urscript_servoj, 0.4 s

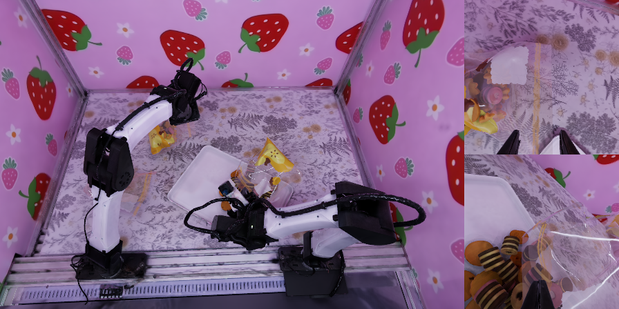R joints 81 80 33 -26 64 32, 189 -106 114, 91 -3 -41, 23 -79 57, 2. L joints -28 123 110 -50 -14 -38, 478 89 145, 51 1 -86, 20 -97 11, 37. Camera -182 -36 913, 54 -4 -84, -4 -100 2
servoj([1.4100, 1.3916, 0.5822, -0.4610, 1.1130, 0.5591]) # right
rq_move(248) # right
servoj([-0.4932, 2.1400, 1.9217, -0.8810, -0.2467, -0.6671]) # left
rq_move(154) # left

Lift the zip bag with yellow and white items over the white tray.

servoj([1.4641, 1.5934, 0.6601, -0.6658, 1.2544, 0.7664]) # right
rq_move(255) # right
rq_move(155) # left
